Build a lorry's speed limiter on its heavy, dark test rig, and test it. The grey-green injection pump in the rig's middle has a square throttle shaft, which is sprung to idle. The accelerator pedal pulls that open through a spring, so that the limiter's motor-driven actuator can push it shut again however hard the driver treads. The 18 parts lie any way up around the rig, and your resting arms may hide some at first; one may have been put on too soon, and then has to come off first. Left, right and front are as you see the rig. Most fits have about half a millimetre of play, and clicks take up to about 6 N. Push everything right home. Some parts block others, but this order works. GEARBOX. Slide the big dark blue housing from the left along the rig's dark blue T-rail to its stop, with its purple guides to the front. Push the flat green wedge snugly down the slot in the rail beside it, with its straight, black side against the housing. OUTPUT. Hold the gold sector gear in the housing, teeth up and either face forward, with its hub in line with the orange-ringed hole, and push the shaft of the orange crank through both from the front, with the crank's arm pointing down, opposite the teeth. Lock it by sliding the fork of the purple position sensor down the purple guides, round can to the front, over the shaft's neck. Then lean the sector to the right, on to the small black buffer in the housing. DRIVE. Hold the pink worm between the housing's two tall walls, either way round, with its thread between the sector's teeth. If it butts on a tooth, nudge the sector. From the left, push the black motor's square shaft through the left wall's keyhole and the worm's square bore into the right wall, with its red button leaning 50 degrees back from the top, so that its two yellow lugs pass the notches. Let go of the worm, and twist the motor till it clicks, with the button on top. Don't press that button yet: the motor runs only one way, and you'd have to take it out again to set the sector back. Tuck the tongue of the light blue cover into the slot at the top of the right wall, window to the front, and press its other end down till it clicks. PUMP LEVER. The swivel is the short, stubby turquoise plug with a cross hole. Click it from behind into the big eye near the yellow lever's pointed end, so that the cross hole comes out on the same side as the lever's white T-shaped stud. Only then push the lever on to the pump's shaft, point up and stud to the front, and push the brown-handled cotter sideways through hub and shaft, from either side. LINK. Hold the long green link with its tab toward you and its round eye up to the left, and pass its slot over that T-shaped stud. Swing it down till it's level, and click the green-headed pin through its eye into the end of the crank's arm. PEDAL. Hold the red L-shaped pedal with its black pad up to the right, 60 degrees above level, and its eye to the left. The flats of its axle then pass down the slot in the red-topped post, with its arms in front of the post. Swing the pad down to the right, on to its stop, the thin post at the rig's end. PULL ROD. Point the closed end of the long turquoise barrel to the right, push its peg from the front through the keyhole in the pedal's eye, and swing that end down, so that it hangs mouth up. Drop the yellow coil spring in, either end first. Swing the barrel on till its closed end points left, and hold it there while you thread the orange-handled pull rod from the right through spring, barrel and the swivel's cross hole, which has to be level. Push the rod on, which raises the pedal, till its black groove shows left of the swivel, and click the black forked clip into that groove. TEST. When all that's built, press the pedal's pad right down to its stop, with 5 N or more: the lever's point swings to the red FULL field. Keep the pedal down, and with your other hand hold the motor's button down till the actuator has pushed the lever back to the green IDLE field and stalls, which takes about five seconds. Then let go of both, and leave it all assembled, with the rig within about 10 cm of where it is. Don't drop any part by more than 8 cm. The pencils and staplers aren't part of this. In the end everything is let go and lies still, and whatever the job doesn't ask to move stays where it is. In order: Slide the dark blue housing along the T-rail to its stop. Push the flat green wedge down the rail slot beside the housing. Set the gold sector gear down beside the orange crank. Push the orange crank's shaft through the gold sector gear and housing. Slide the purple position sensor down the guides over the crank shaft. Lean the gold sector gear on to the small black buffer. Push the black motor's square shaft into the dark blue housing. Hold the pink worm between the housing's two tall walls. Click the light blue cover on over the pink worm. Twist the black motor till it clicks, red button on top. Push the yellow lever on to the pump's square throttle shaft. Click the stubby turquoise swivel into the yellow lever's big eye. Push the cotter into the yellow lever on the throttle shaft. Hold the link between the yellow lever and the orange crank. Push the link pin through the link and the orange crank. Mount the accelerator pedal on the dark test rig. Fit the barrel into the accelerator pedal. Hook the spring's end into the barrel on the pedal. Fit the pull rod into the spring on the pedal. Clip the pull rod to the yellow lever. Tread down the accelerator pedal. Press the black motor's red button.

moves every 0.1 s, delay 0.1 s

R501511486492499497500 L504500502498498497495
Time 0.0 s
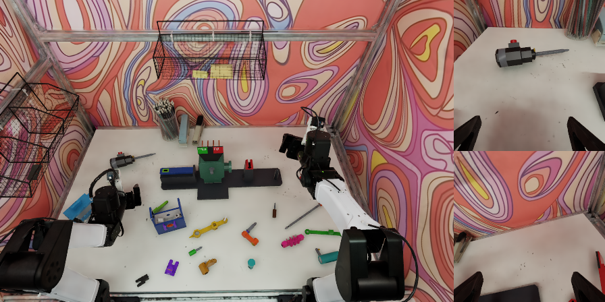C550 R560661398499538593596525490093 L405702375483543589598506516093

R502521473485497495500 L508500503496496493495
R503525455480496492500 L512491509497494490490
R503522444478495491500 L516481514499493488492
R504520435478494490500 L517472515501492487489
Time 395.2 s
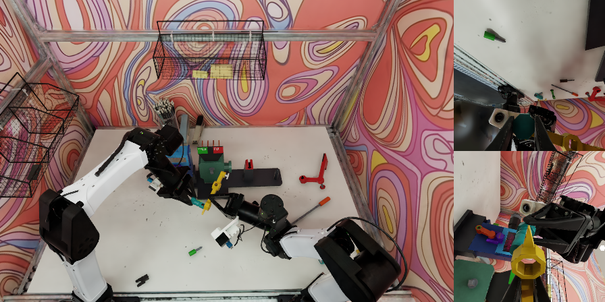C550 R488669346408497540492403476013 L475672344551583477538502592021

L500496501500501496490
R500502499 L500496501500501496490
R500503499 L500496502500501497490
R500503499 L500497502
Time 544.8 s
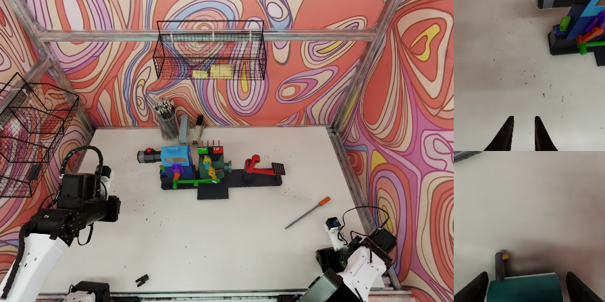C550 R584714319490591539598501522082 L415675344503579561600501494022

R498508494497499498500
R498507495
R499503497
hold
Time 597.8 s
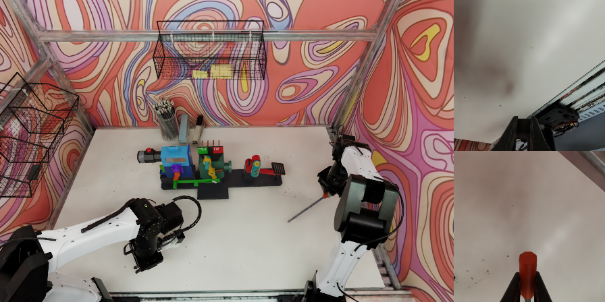C550 R590703368503600502556500417014 L439704308479597486554500416013

R487470539521480485490 L570505539507508459490
R479458545526475483490 L581501550510510452490
R473450543528474482490 L582489557515514449490
R471449540528474481490 L581480561519517449490
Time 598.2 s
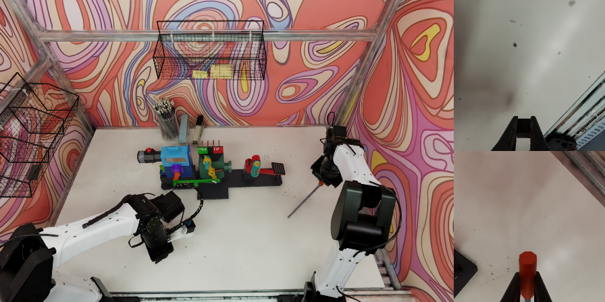C550 R585693379513596523570508429014 L454706317509599492548488413013

R468447535528475481490 L575467564524520450490
R467444532529476481490 L570458565528521451490
R465439527530478482490 L561447564534523453490
R463434524531479483490 L554439562538524455490
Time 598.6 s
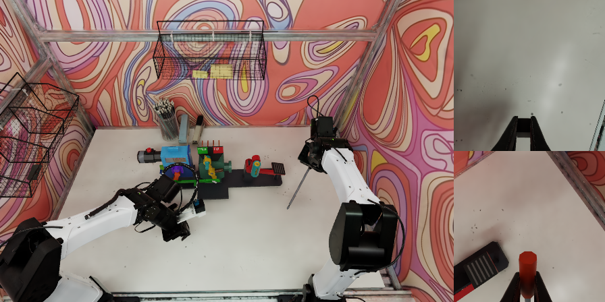C550 R573676388517583552587511453014 L470701335548587505531488406013

R462429519532481484490 L544431557542525458490
R461427514533482484490 L537426553546525461490
R461426506533484486490 L527422546550525464490
R461424500533486487490 L519419540553526466490
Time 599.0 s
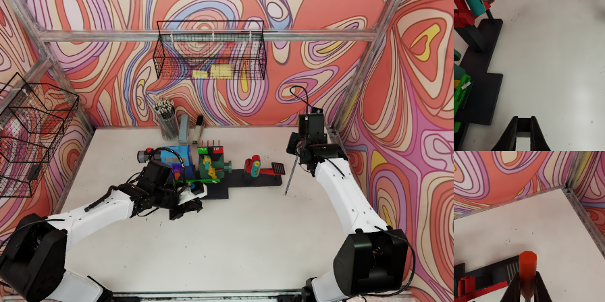C550 R560655391514562578597509476014 L480688352577562519513513402013

R463421493534488489490 L510421532554525471490
R465420488535489490490 L503425524554523475490
R470421480535491492490 L499440517545518481490
R473420475535492493490 L496454512536513486490
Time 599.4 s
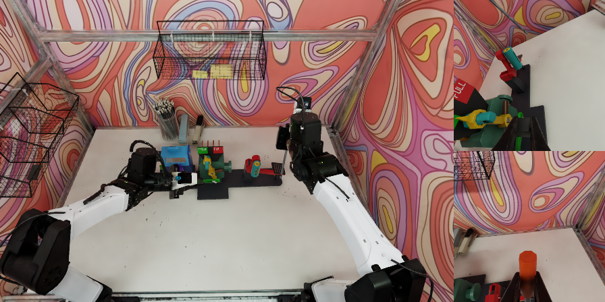C550 R547633387505534594600504493014 L480672363592532524505551414013

R473431478531495496490 L498468506525509491490
R473441482529497499490 L501476501517507494490
R468471497521499501490 L503480498512506495490
R465495509514500501490 L502483498510505496490
